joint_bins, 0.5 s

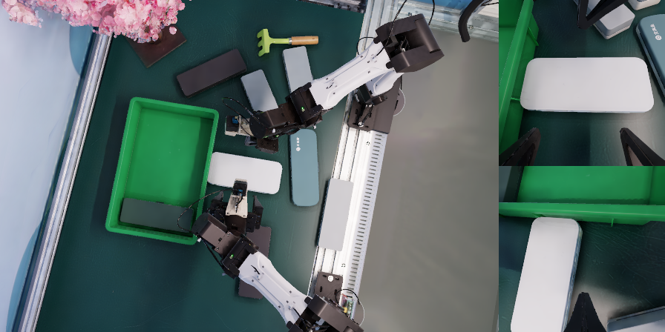R joints 38 86 43 -11 2 27, 293 -91 70, 49 32 -81, 21 -94 -25, 0. L joints -25 98 54 -20 35 52, 289 60 73, 8 -67 -73, -100 -8 -4, 84. Camera 250 88 1191, 3 -10 -99, -98 -22 0

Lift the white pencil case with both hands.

128 128 128 128 128 128 0 128 128 128 128 128 127 234
